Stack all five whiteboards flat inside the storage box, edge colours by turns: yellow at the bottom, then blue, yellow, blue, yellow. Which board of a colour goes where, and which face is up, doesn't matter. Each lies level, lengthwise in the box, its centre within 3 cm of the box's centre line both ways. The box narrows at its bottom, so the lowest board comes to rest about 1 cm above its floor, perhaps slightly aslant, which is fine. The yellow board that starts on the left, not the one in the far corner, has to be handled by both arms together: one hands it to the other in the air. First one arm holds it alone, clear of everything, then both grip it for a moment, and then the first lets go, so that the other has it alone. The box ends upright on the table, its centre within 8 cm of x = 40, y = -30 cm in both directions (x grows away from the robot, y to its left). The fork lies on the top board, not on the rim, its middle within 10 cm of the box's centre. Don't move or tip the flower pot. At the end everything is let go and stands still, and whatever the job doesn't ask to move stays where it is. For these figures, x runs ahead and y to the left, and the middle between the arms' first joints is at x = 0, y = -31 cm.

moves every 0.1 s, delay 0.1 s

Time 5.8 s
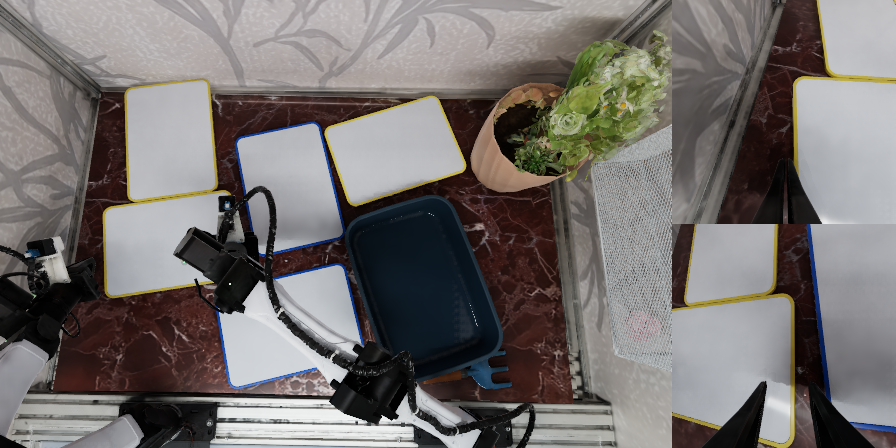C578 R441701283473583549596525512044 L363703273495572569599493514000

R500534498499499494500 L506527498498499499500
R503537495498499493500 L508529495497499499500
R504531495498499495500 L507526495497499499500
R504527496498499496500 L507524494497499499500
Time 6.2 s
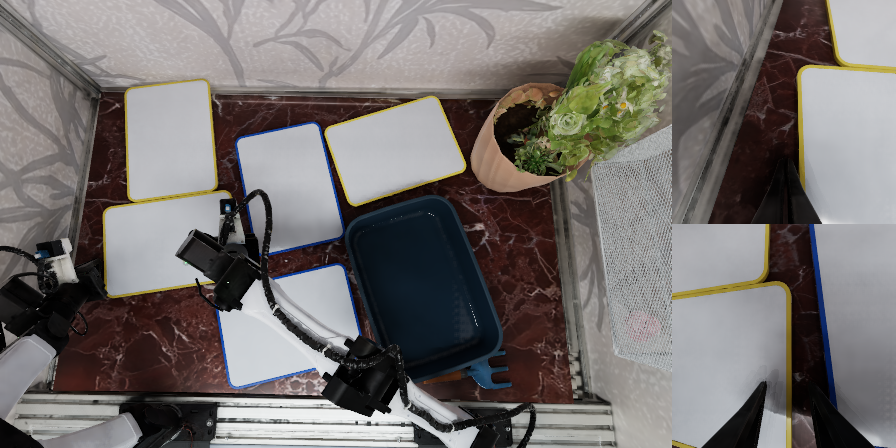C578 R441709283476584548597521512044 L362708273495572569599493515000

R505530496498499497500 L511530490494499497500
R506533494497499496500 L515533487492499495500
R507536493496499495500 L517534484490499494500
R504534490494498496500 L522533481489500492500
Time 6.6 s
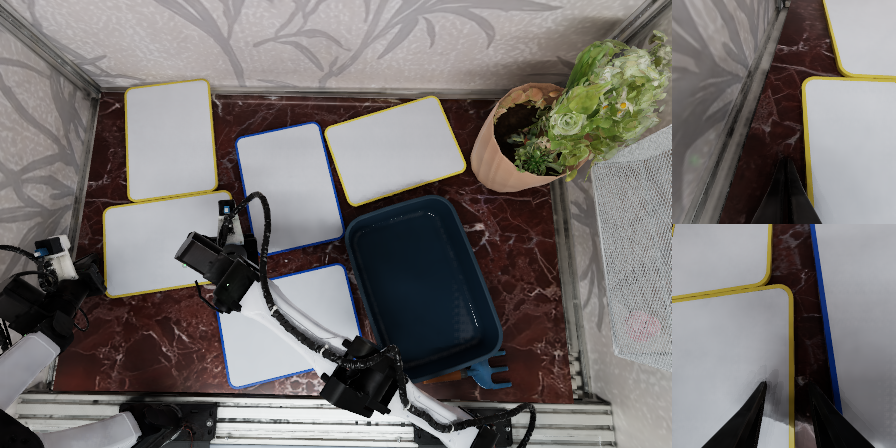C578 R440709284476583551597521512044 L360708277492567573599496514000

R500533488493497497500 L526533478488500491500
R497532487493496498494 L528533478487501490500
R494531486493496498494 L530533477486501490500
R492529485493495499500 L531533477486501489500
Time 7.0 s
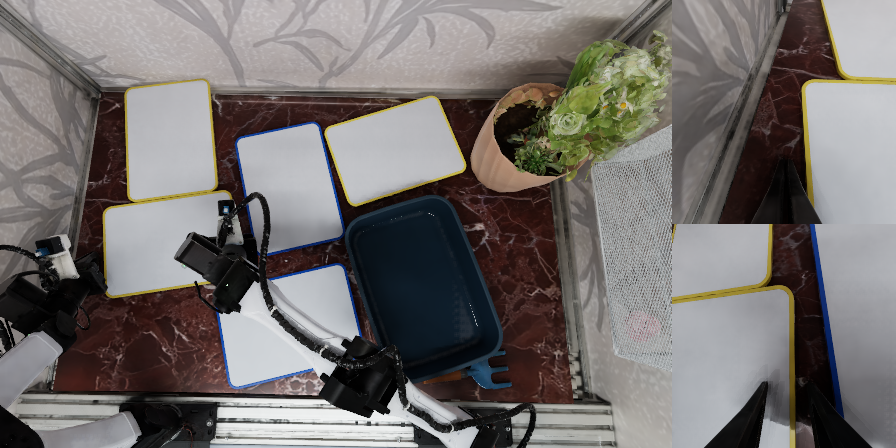C578 R439709284476582552597521512040 L360708277491566574599497515000

R490529484493495499500 L532532477486501489500
R494529483492495499500 L530531476487501489500
R493528483492495499500 L532531476486502489500
R492527482492495499500 L533531475486502488500
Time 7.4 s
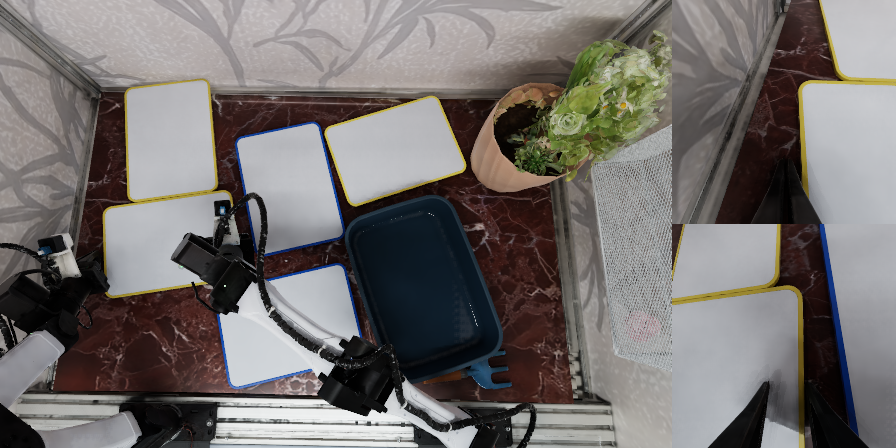C578 R437709284474582552597522513038 L361708278491566574599497514000

R492527482492495499500 L533530475486502488500
R494527483492495498500 L531530475486502488500
R497528483492496498500 L530530474487502489500
R499528484492496497500 L529530474487502489500
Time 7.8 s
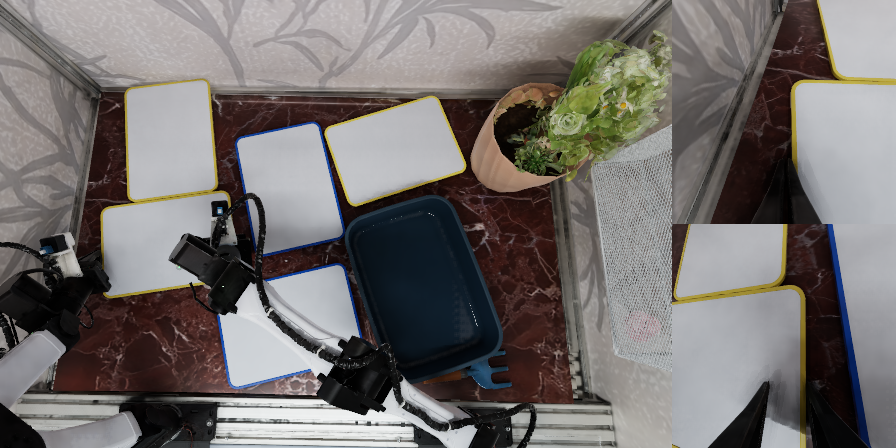C578 R435709283472581551596524514038 L362708278492567574599497514000

R499528484493496497500 L529529474487502489500
R500500500500500500500 L500500500500500500500
hold
L501502499
L504502500
L504502500
L504502499
L504502499
L503502499
L503502499
L502502499
L502502499
L501502499
L502502499
L501502499
L501502499
L501502499
L501502499
L501502499
L501502499
L501502499
L501502499
L501502499
L501502499
L501502499
L501502499
L501501499
L501502499
L501501499
L501501499
R499506497498499499500 L504505497497500498500
R498510494497499498500 L507508496495501496500
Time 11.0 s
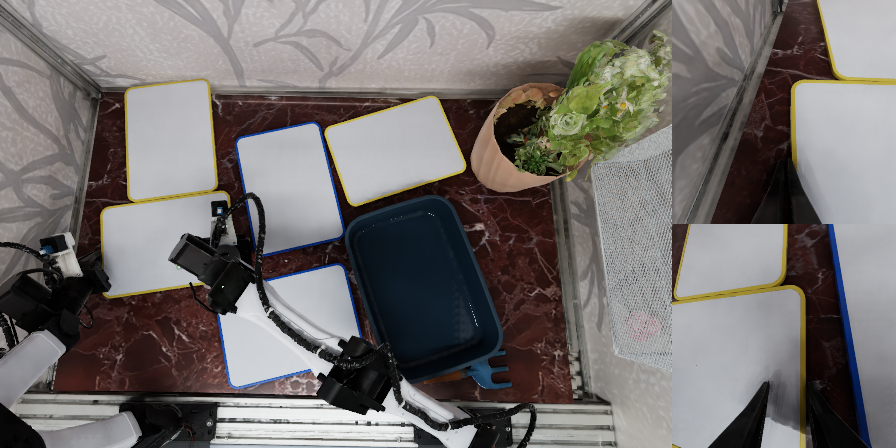C578 R435709283472581551596524514038 L362708278492567574599497514000

R494517489494497497500 L514514493492502492500
R490524483492496497500 L520520489489503489500
R482522479492494500500 L527524488488505487500
R474520475492493503500 L533527486487506484500
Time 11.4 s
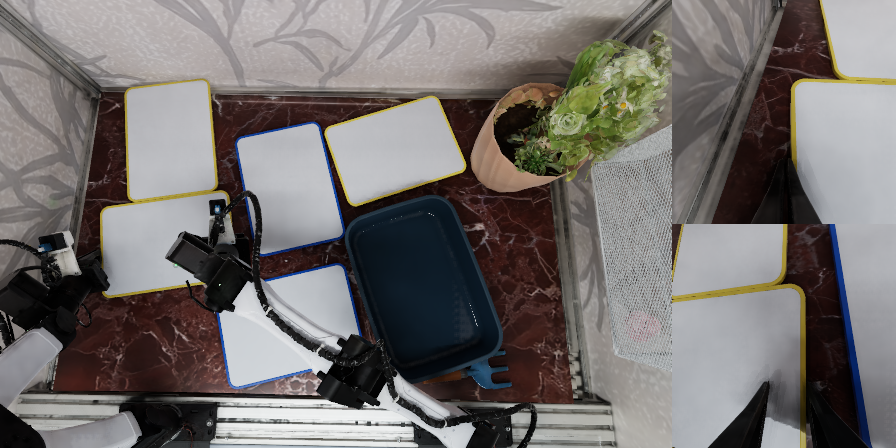C578 R435709284475583550597521513038 L362708278493569572599495514000

R467506475493491509500 L537528486488507484500
R460492474495490514500 L541528485489508484500
R458473475496490519495 L542528483489508484500
R455455477497490523495 L543529483489508484500
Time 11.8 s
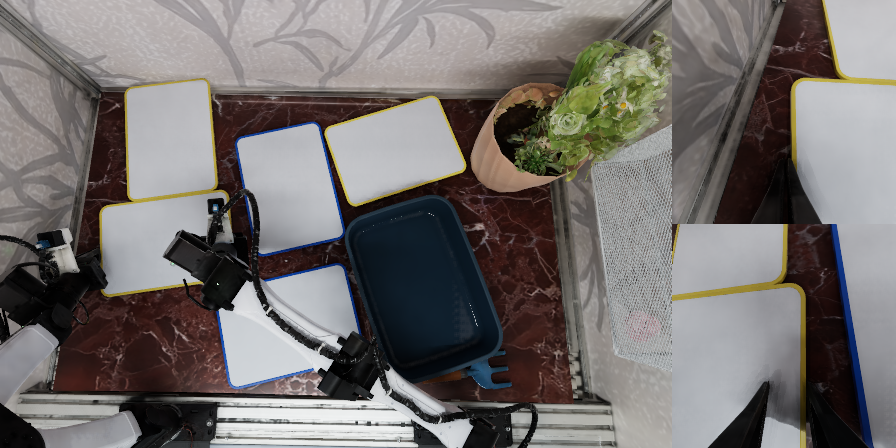C578 R435709284476583550597521513038 L362708279494570571599494514000

R454439478497490527495 L543528483489508484500
R452422480498489531500 L542528483490508484500
R453414481499489535500 L541527483490508484500
R453405486501490538500 L541527483490507485500
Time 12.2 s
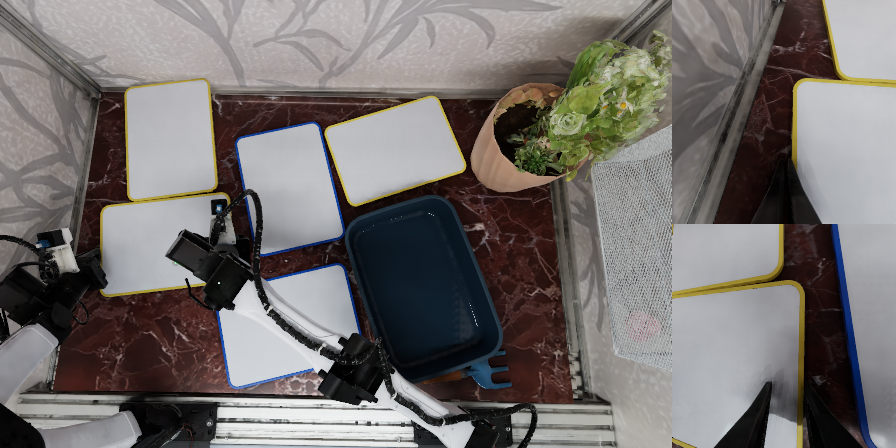C578 R436709281474585545596524512033 L362708279494570571599494514000

R454399492503491542500 L539526484490507485500
R455393501505493545500 L537525484490507486500
R457390505505494548500 L535524484491506487500
R459387507506495550500 L533523485491506488500
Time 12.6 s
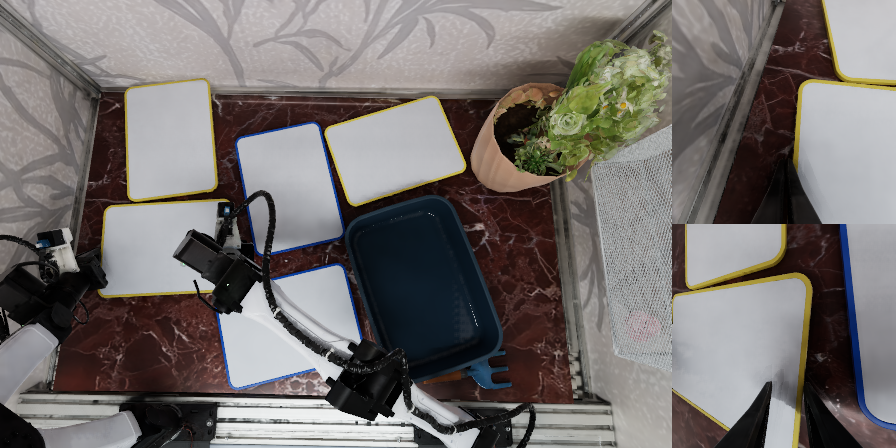C578 R436705277463585536593536509033 L362708279495570571599494514000

R460384508506496550500 L530522485492505489500
R462382509507497550500 L528521486492504490500
R463389509507498549500 L525520486492504491500
R465398507507498548500 L523518487493503491500
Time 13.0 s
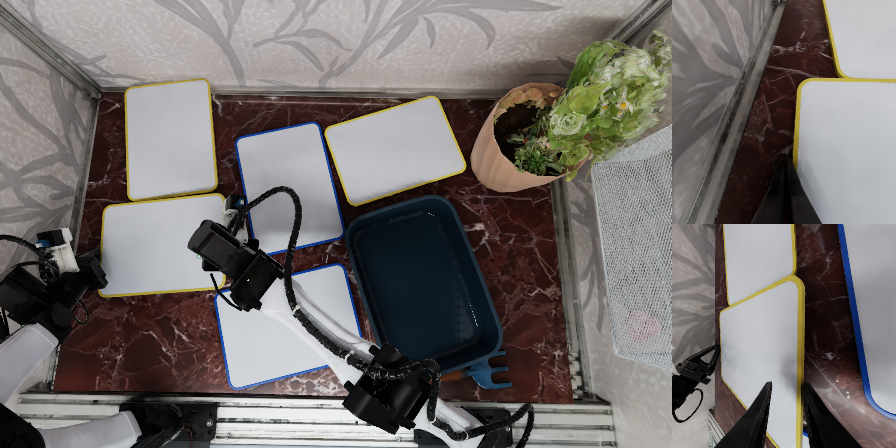C578 R435695279445576534582558502033 L361708279494570571599494514000

R467416505507498545492 L521518487493503492500
R468430504507497543493 L520517487493502492500
R470440502508497539487 L518516488493502493500
R478445504508498534490 L516515488494502494500
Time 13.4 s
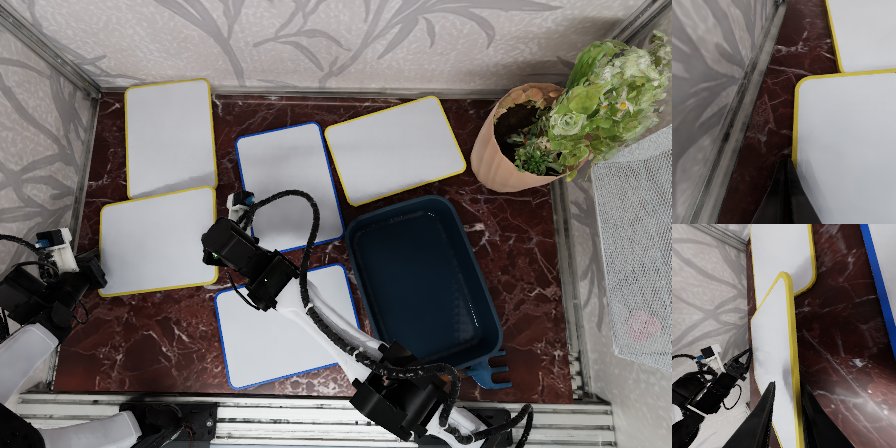C578 R432692280428561534564577496024 L361708279493570571599495515000

R485448509509500527486 L514511489495501494500
R490452511510501522491 L510507490495501495500
R497455512509502518486 L506499491496501496500
R506469510506503511491 L504491492497501496500
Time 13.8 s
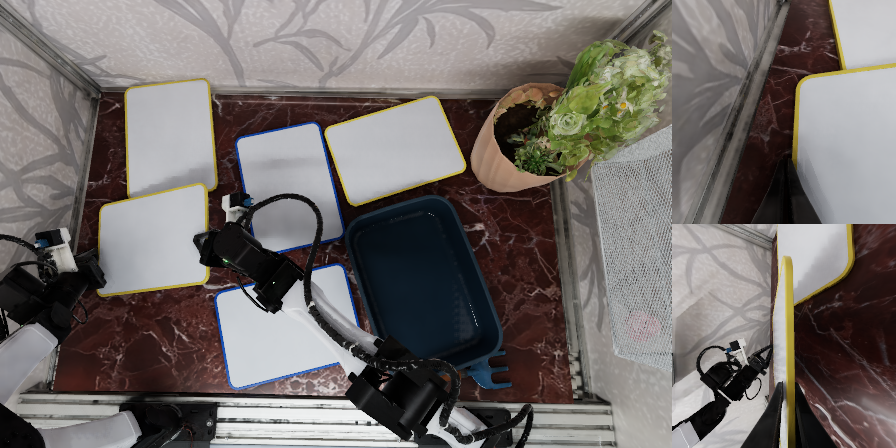C578 R427688280416543533546589501009 L360708279492571570599496516000

R521472511504504508494 L500483494499501497500
R534470512503504507495 L496475496
R547462514503506511495 L496474500503502500500
R557454520503508514495 L491472503505502503500
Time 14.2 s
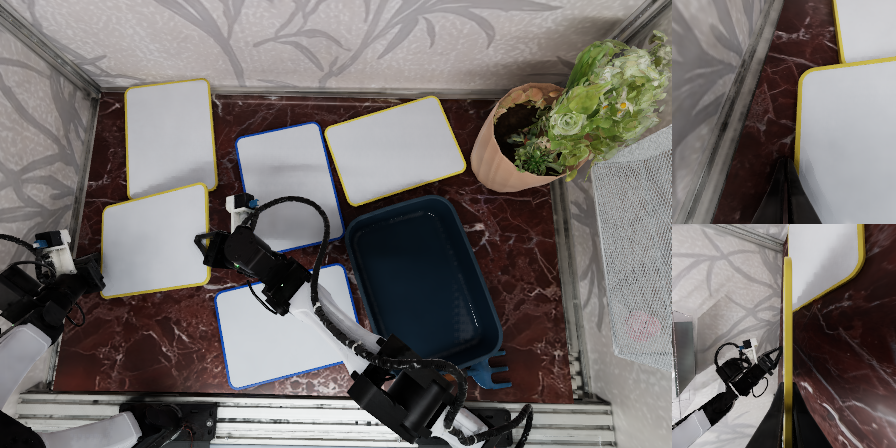C578 R431686279413536533538592500006 L362708276497576565598490516000

R561453526504513520495 L491474506506502505500
R560453530505517525496 L491476507507502505500
R551453530508519528496 L491476508508501506500
R546449533510522530496 L491476508508501506500
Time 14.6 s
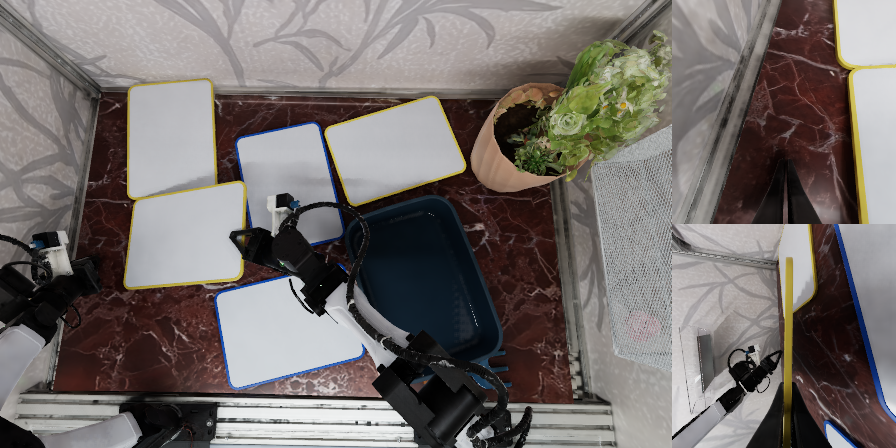C578 R447689281413531538530595491006 L362707275498577564598489516000

R537442533512521528496 L495472505509499507514
R530438533514520525496 L499469502509497507506
R520436529516515521496 L511462494511492507506
R512439520516510518496 L520458487512487506500
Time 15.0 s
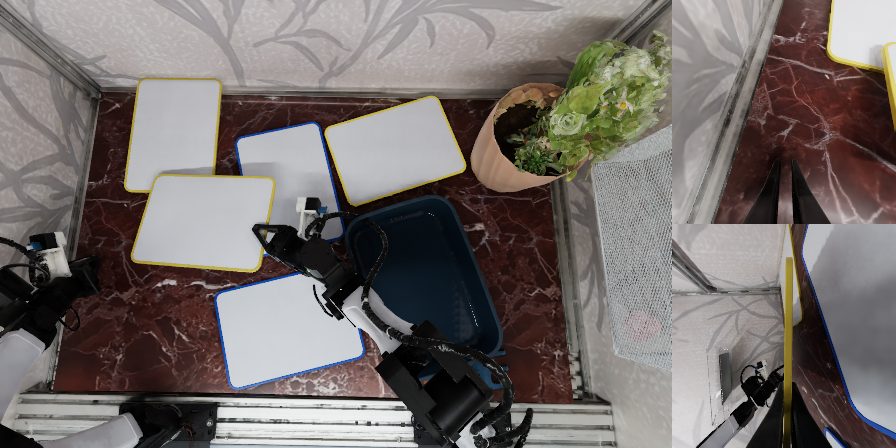C578 R456690286417522551516597484006 L363704274497575566598490517006

R508444514515506515496 L531452482516481505510
R507449512514505513496 L534448482520476504508
R507452511513504511496 L536448484526472499512
R507453511513504511496 L536451486530469495508
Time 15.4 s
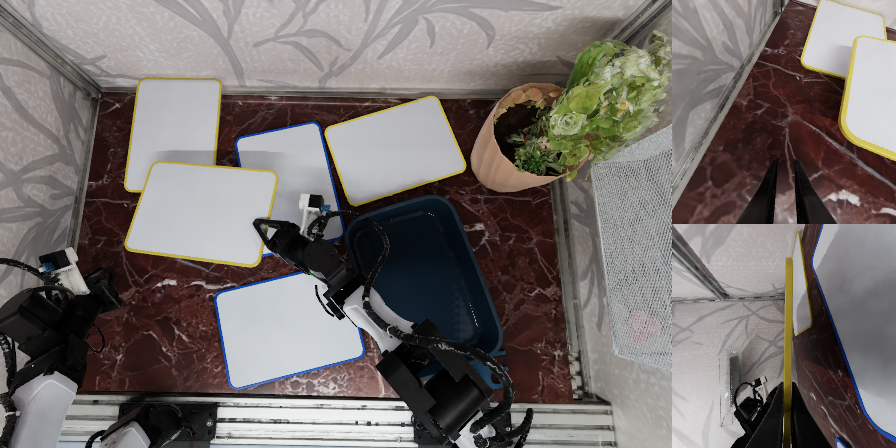C578 R456687288417517554511598486006 L379694266487568572596489527015

R507455510512504510496 L533456488534468488512
R505458508511503509496 L530458490537467484508
R503462504510502508496 L525460493539467478511
R500467501508501507496 L522460496540467474507
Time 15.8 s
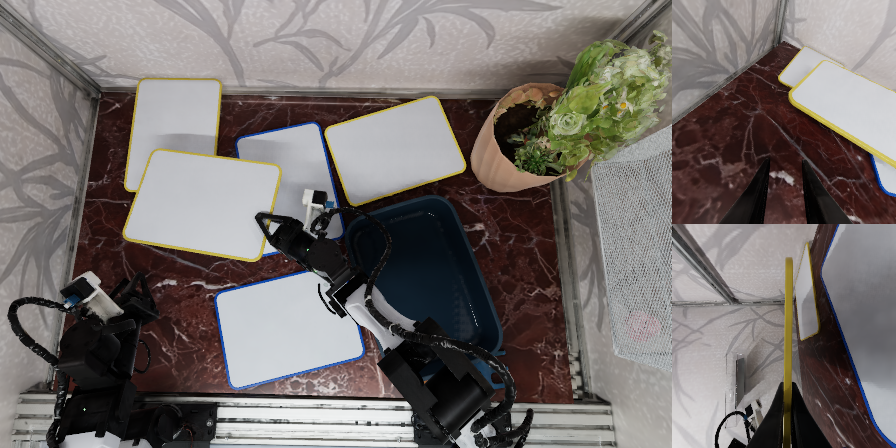C578 R458683291419512557507599490006 L398685261480551584588472538030

R499472499507500506496 L518460499542468470509
R499482499504500504496 L516460500543469467506
R499494499 L516462502543471463506
R499504499 L517461503543473459500
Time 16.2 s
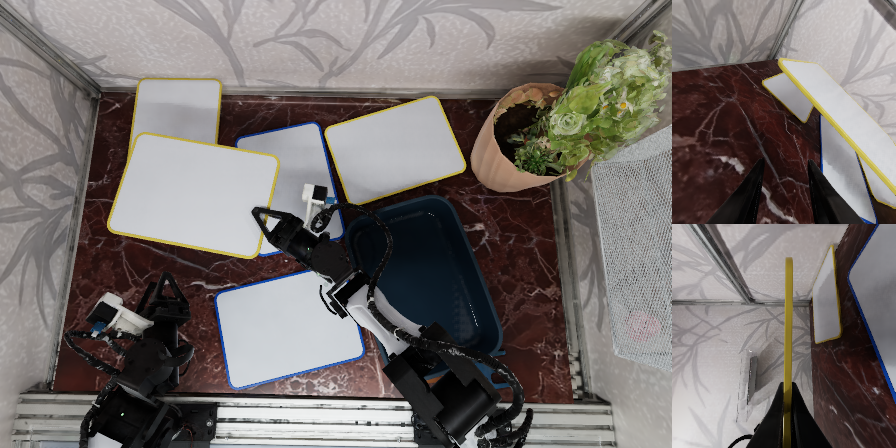C578 R458674291419502558500600498006 L412682261475532591571443540041

R498507499 L517460505543475455500
R499507499 L519461506544478452500
R499507500 L518462508542481452500
R500507500 L519461510540483451500
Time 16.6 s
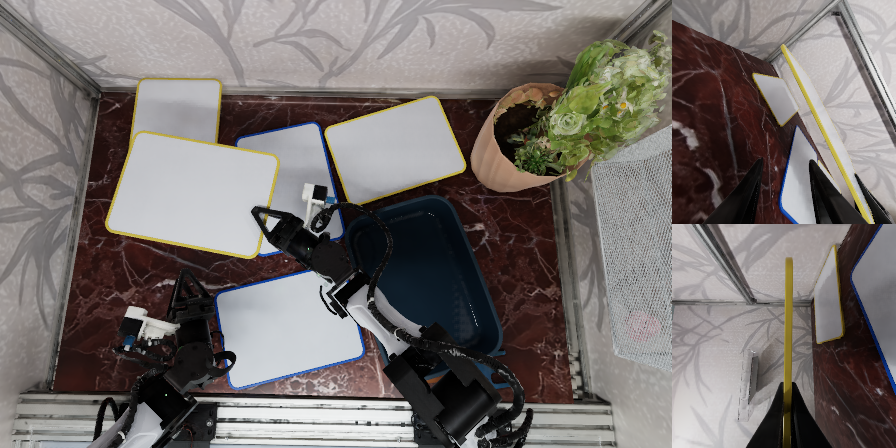C578 R458674291419501558500600498006 L423682262468517593546417531042

R500507500 L513460509535486456500
R500506500 L508464507530489462500
R500507500 L499472502521491473500
R500506500 L496478499515493482500
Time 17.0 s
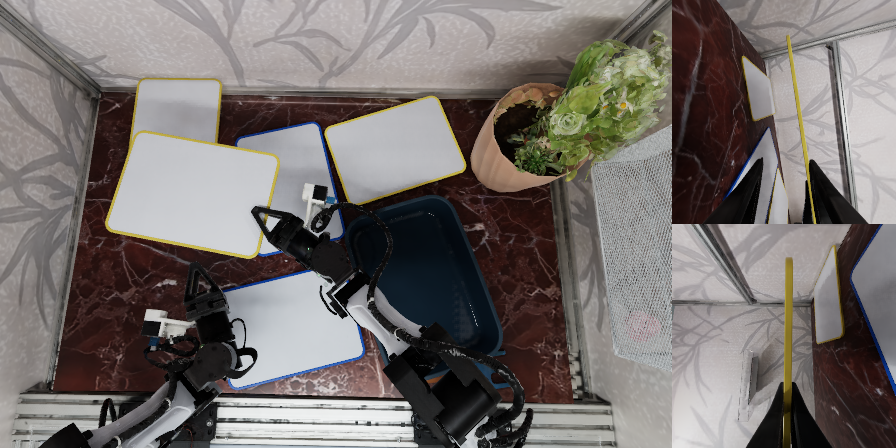C578 R458674291419501558500600498006 L430678265464505593515402511042

R500505500 L495481498511494487500
R500505500 L495484499508496490500
R500504500 L495487499507496492500
R500503500 L496487499506497494500
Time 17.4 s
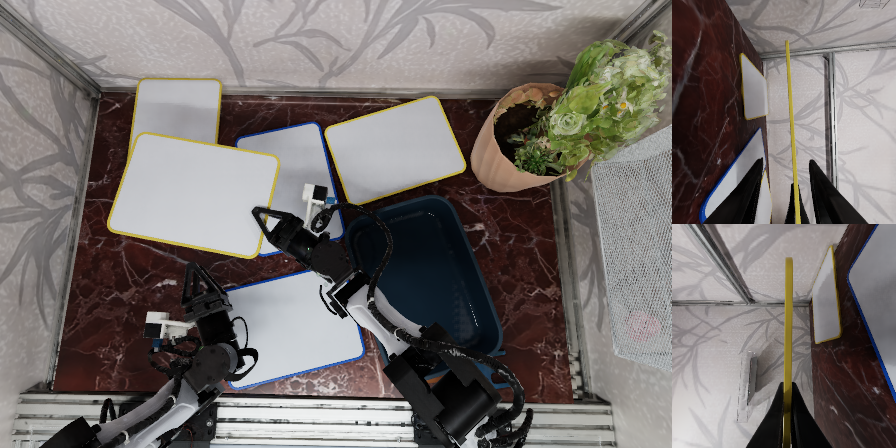C578 R458675291419502559501600497006 L429676265461503592506400505042

R500503500 L496488499505497495500
R500502500 L497491500503498497500
R500503500 L498494500
R500502500 L499497500
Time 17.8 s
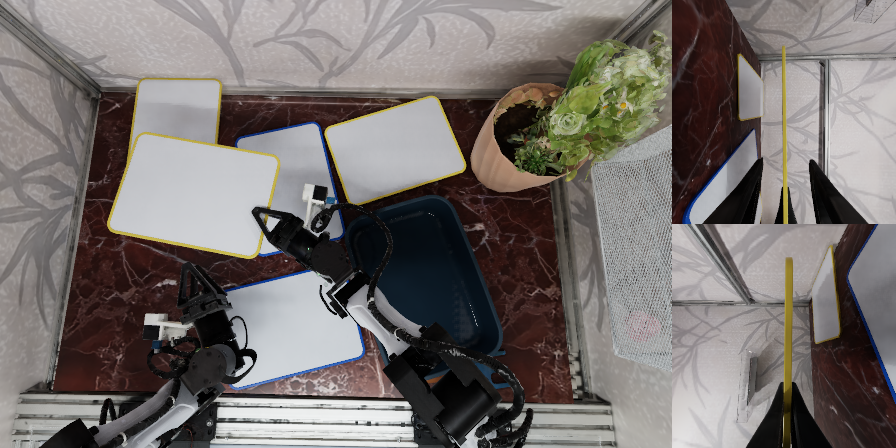C578 R458675291419502558501600497006 L429673265459500591501400501042

R500502500
R500502500
R500502500
R500502500
hold
hold
L501502500
L501502500
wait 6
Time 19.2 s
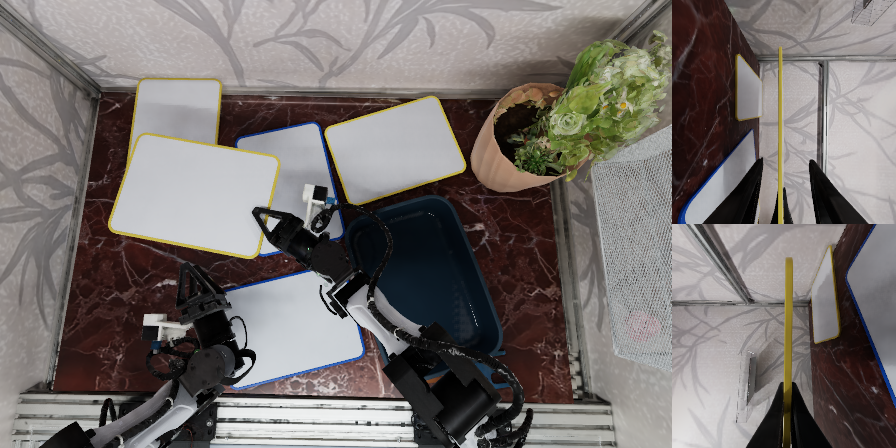C578 R458675291419503558501600497006 L429673265459500591501400500042

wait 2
L498501506500502500500
L496501512500505500500
L494500524500508500500
L493500532500511500500
L496500535500510500500
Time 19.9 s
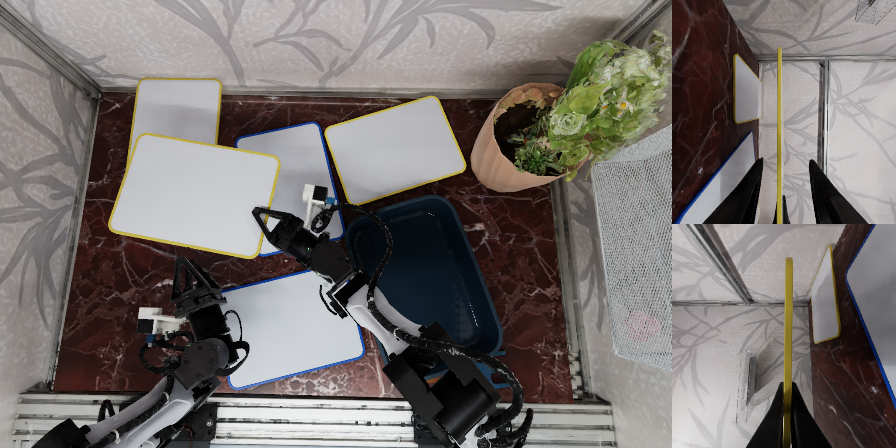C578 R458675291419503558501600497006 L425673269460500592501400501042

L501500535500510500500
L506499528500509500500
L505499522500507500500
L505498513501505500460
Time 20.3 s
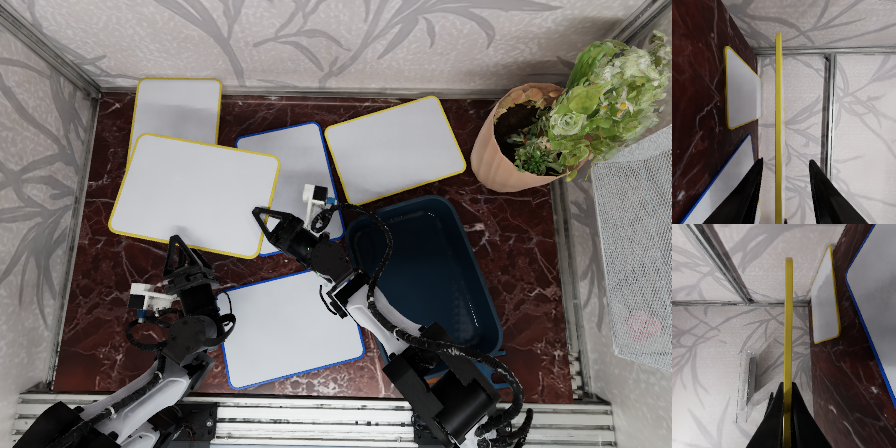C578 R458675291419503558501600497006 L423674278464501593501400502042

L504499508501504500460
L503498504501503499477
R500502500 L503497503501502500494
R500502500 L503497503501502500494
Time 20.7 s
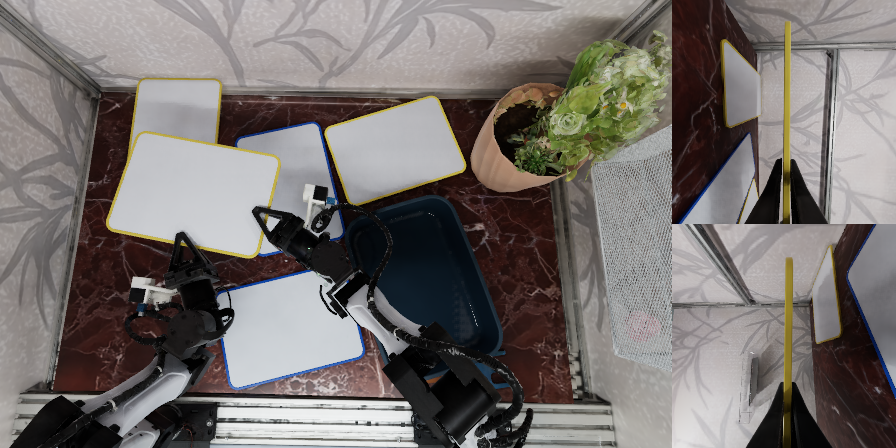C578 R458675291419502559499600496006 L423674280466502594501400502006

R500502500 L503497503501502500495
R500502500 L503497503
R500502500 L503497502
R499502500 L503497502
R499502499 L503498501
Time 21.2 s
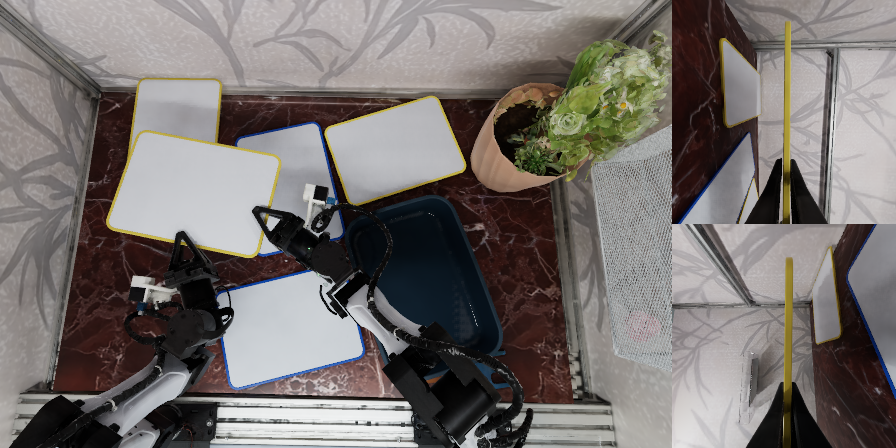C578 R458675292419502559499600496006 L423674281467501594500400502006

R499502499 L503498501
R500502500 L502498501
R500502500 L502498501
R499502500 L502498501
R499502499 L502498500
R499502499 L501498500
R499502500 L500498500
R499502499 L500498500
R499502499 L501498500
R499502499 L501498500
R499503499
R499503499
R499503499
R499503499
R500503499
R500503499
R500503499
R500503499
R500503499
R500503499
R500503499
R500503499
R500503499
R500503499500499498514
R500503499
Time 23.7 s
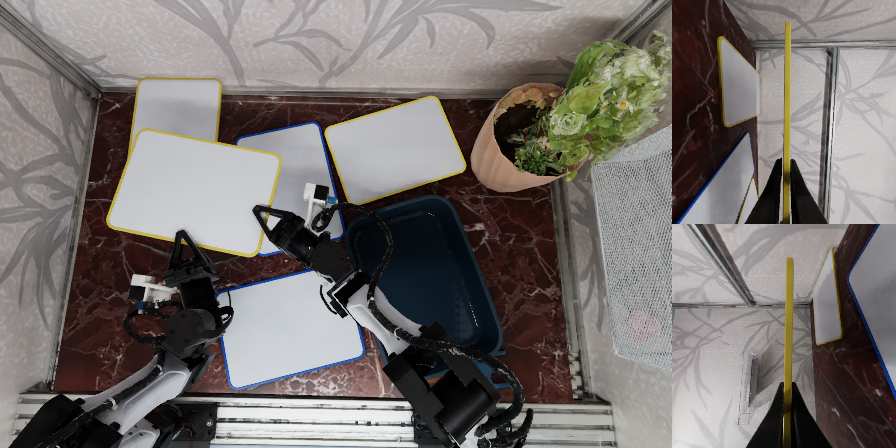C578 R459675292420502559501600498007 L423674281467501595501400501006

hold
R502495502495502506490 L496499499501497497495
R502492504494503509490 L494498498502496496495
R503492504494503509495 L494497498502496496495
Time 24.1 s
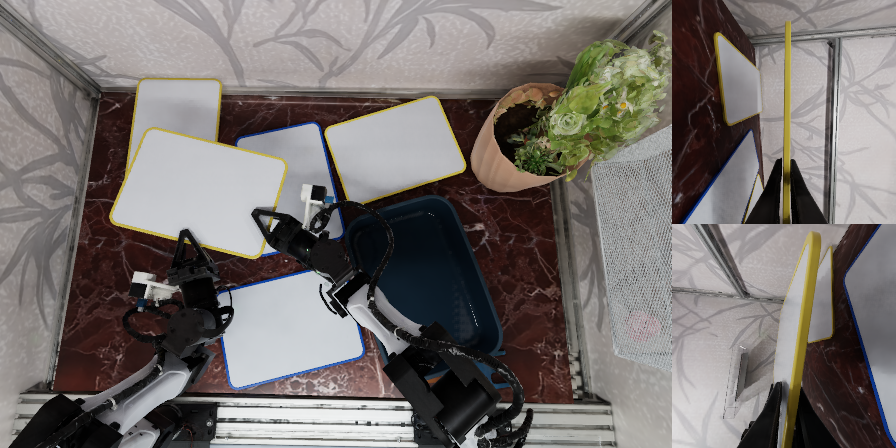C578 R458677291418505557507600502010 L425675281470502595504400503006

R502494503494502507500 L495496498502497497494
R502496503495502505500 L495497499502497498494
R502498503496502504500 L496498499501497498494
R502499503497502503512 L496498499501497498494
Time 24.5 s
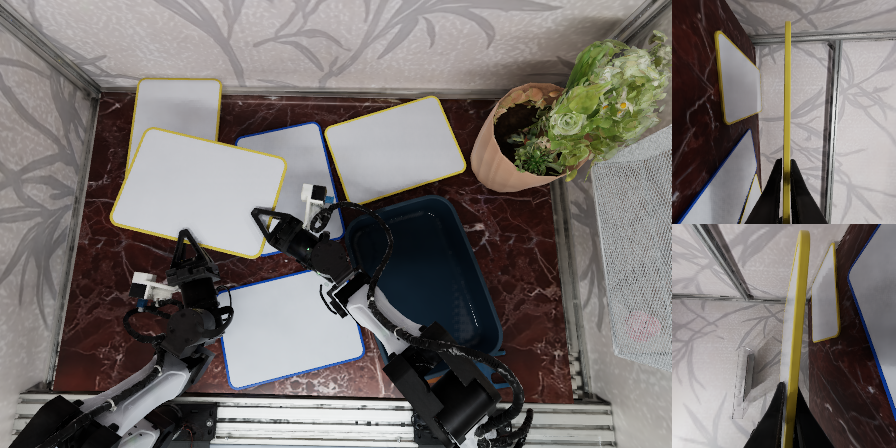C578 R458676291418503557503600499008 L425674281470502595502400503006

R502499503498502502512 L497498499
R501499502499501501507
hold
L502501501
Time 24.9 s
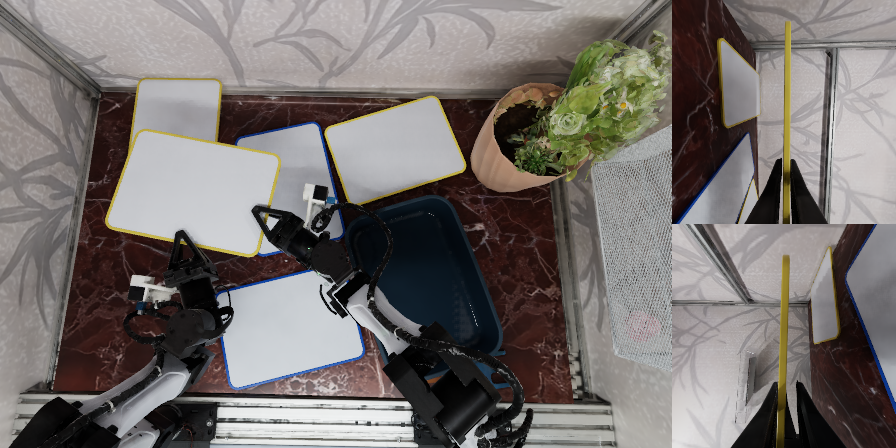C578 R458675291419503559502600497019 L423673281467501594501400501006

L502501501
R503499497500499500514 L502501501
R506499495500499500514 L503501501
R514499488500499500514 L502501500
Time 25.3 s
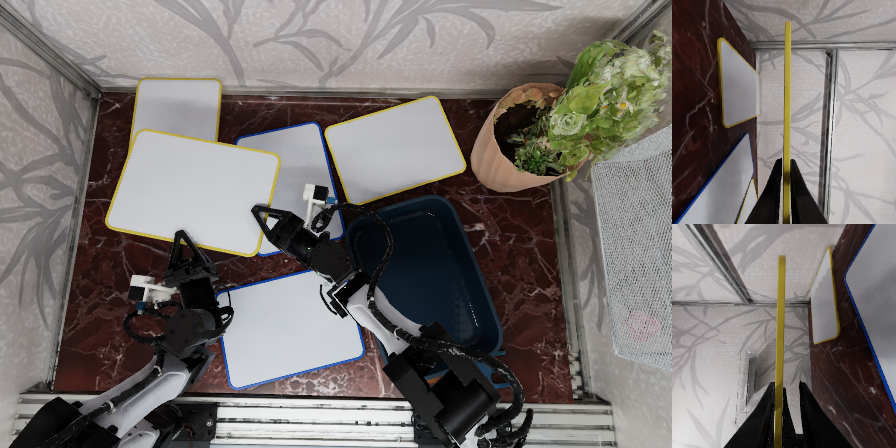C578 R459676291419504559502600496028 L423673281467501594500400501006

R520493483502499501507 L502501500
R532487480502501499505 L500500500
R541481480502504497500
R553476484501508492500 L501497499501501499494
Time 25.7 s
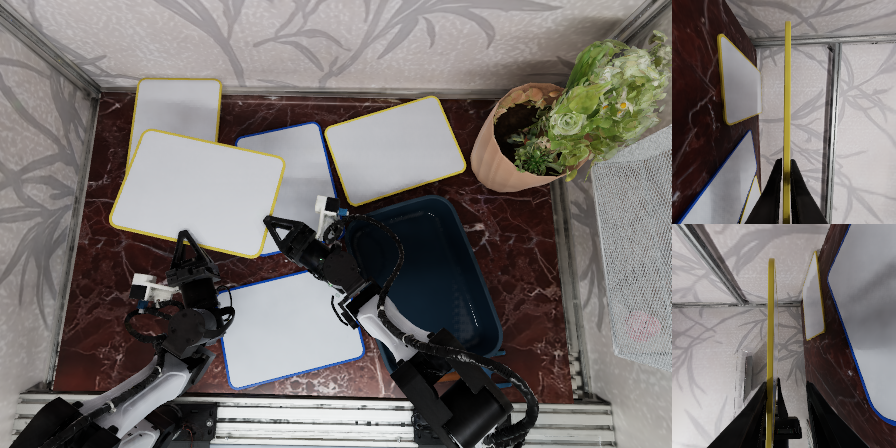C578 R466679286420508560504600493039 L424674281469502595502400503006

R560474488499512487500 L503497499
R567475493497515482500 L515494495499505501495
R571481495494518478500 L526491491498509502495
R573492495490518474500 L546487485496515504495
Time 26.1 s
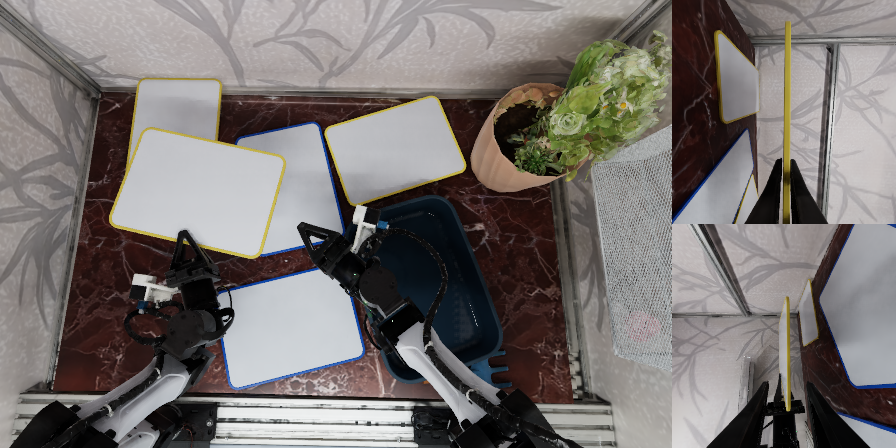C578 R487666281431516570513599491040 L427671280472501596500400501006

R575503493485518472500 L559487482493519506494
R576510491481517471500 L568492479491522508495
R577509490480516471500 L570498478489523510495
R577502488479515471500 L571505477488523512494
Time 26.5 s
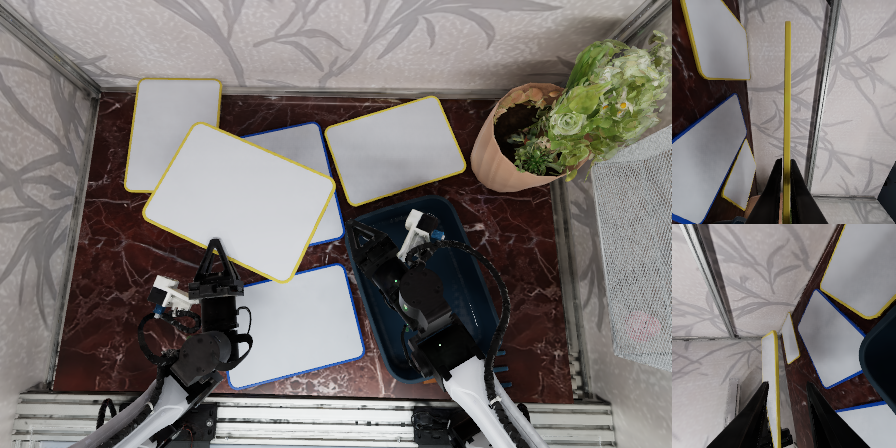C578 R510662281451538579531592475040 L449662274495501600500400501006

R579498485478514472500 L572509477488524513494
R580497482476512473500 L574511476489525513495
R582498479474511474500 L575512476490526513495
R581499476472509476500 L577516475491526513495
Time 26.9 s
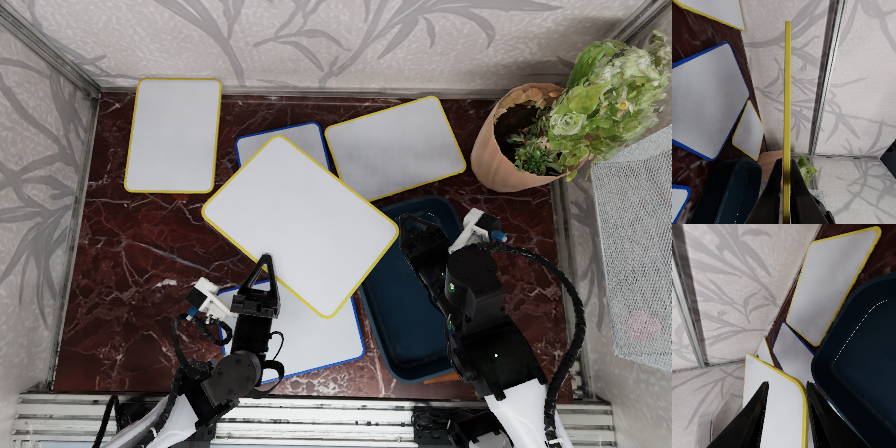C578 R535656281476560576543577453040 L472659266521508597507400506006

R579498474471507477500 L578521475491526514494
R571502474470505480500 L578525474491527514494
R564504473471503483500 L578526473492527514494
R547506474475500487500 L572526475493526512495
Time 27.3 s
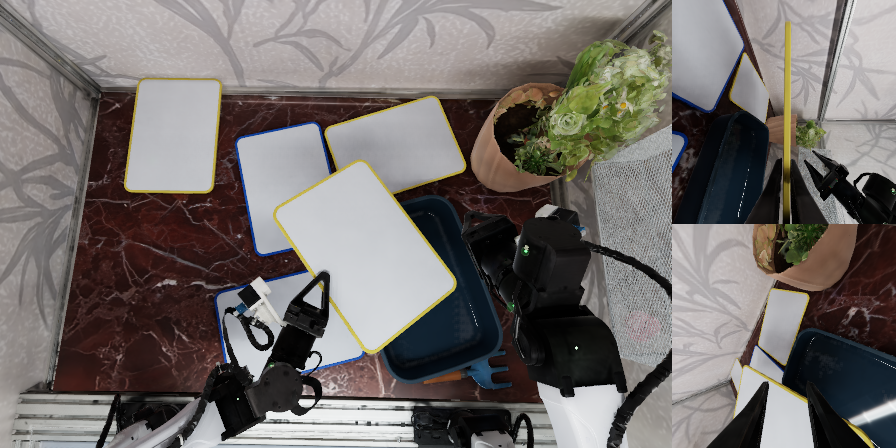C578 R557652279495576565548559435040 L494661260543515589516402510006

R534504476480499490500 L567527476494524512495
R517504480486497494500 L550525480495519511494
R507503484490497496500 L538522484497515510494
R503502488494498497500 L521518490498510508495
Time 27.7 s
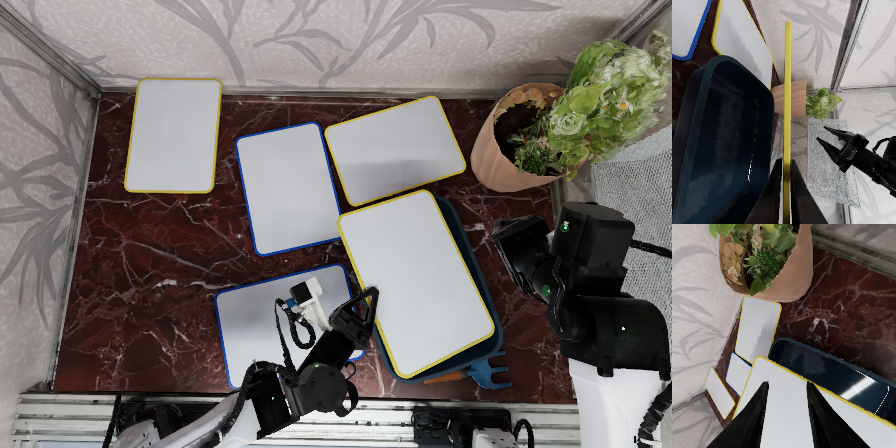C578 R567652275502586551551543425040 L515666254561524575524404511006

R502500492496498498500 L511514494499506507494
R502499494497498498500 L505512497500504506494
R502499495498499498500 L504510498501502505494
R502498497 L504509499501502505494
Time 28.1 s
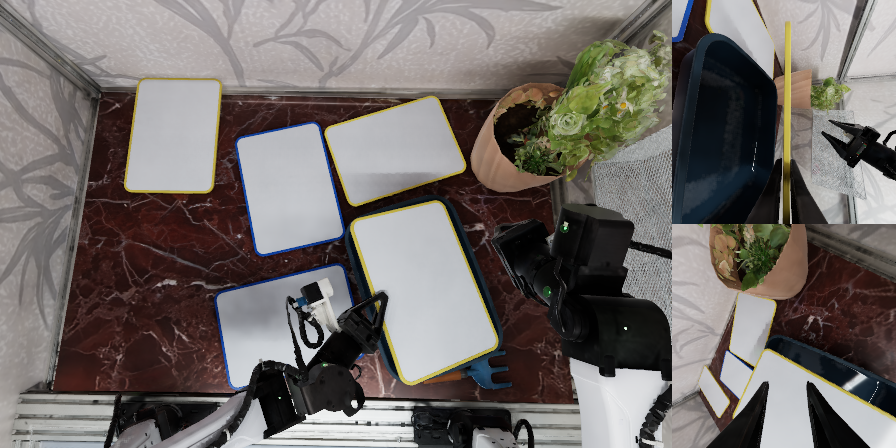C578 R567653273502587549552541425040 L517668252563526573526404511006

R502499498 L503509499501502505494
R501499499 L503508499500501504494
L502505499
L501502499
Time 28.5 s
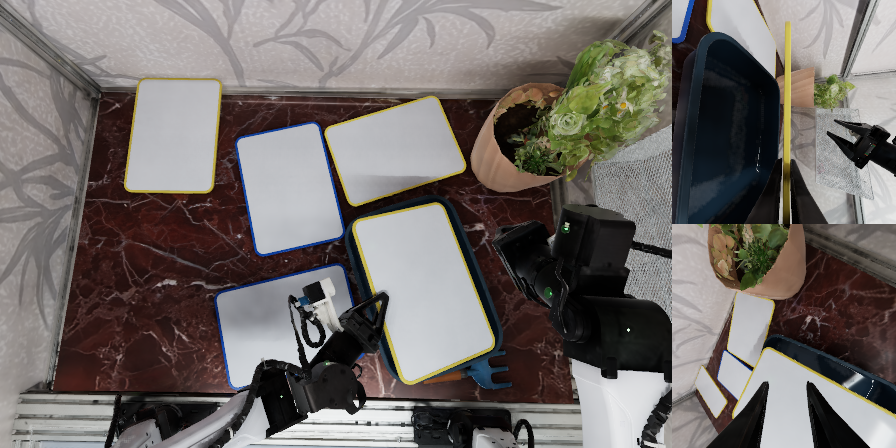C578 R568652273503588548553539425040 L518670252563528572530405510006

hold
hold
hold
hold
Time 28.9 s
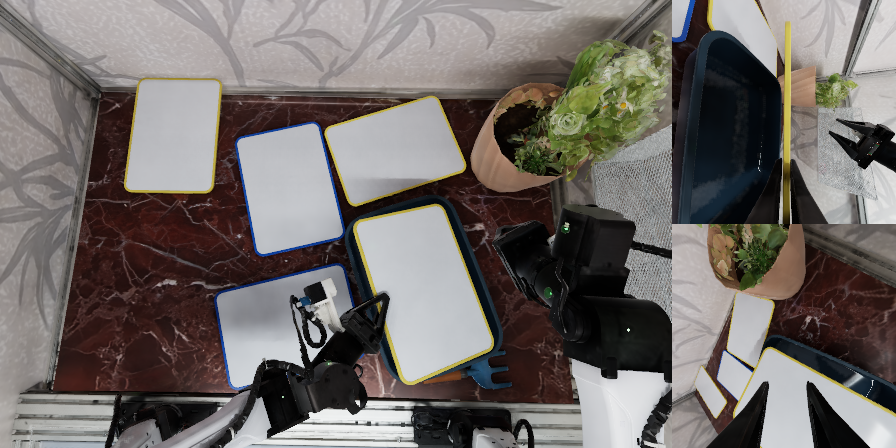C578 R568652273504588548553539425040 L518670252563529572531405510006

hold
L501506501
L502513501500500501494
L505527501500499502494
L507538501500498502494
L507539502500498502494
L505536503
